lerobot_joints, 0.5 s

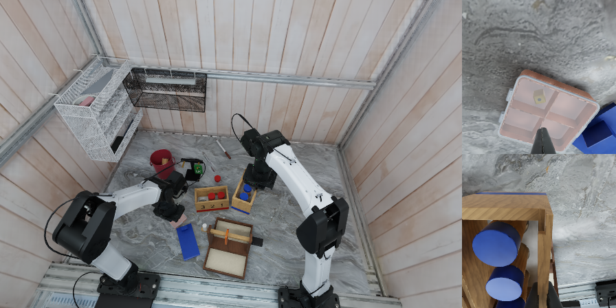R joints 33 111 116 -93 -1 49, 302 -108 208, 1 3 -100, -29 -96 -3, 7. L joints -21 92 51 -48 0 -5, 238 210 33, 1 0 -100, -29 -96 -1, 0. Camera -106 -41 880, 64 4 -77, 9 -100 2
{"right_j1.pos": 32.9, "right_j2.pos": 111.4, "right_j3.pos": 115.6, "right_j4.pos": -92.5, "right_j5.pos": -0.6, "right_j6.pos": 49.5, "right_grip.pos": 7, "left_j1.pos": -21.3, "left_j2.pos": 92.1, "left_j3.pos": 50.7, "left_j4.pos": -47.6, "left_j5.pos": -0.2, "left_j6.pos": -4.5, "left_grip.pos": 0}

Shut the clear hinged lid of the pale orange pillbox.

{"right_j1.pos": 35.8, "right_j2.pos": 114.4, "right_j3.pos": 118.8, "right_j4.pos": -93.7, "right_j5.pos": -5.3, "right_j6.pos": 12.1, "right_grip.pos": 0, "left_j1.pos": -21.6, "left_j2.pos": 93.4, "left_j3.pos": 50.5, "left_j4.pos": -46.9, "left_j5.pos": -0.3, "left_j6.pos": -4.8, "left_grip.pos": 0}
